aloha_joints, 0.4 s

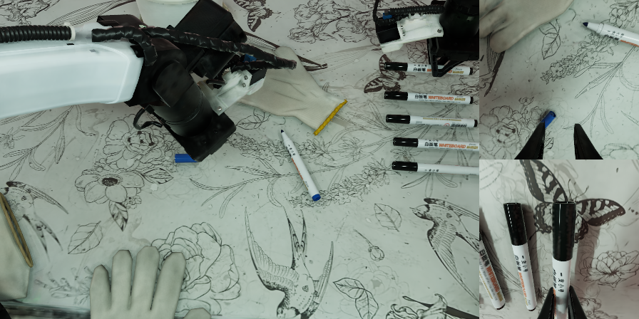R joints 3 144 129 -77 0 -87, 476 -276 36, -4 1 -100, 100 0 -4, 12. L joints -40 99 66 -38 -3 7, 295 69 72, 26 -18 -95, -71 -70 -6, 28. Camera -108 -5 703, 51 4 -86, 7 -100 0
[-0.706, 1.733, 1.152, -0.671, -0.044, 0.130, 0.30, 0.048, 2.506, 2.254, -1.352, -0.003, -1.520, 0.13]

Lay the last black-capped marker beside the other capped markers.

[-0.654, 1.845, 1.273, -0.879, -0.027, 0.544, 0.30, 0.049, 2.497, 2.253, -1.334, 0.007, -1.519, 0.00]
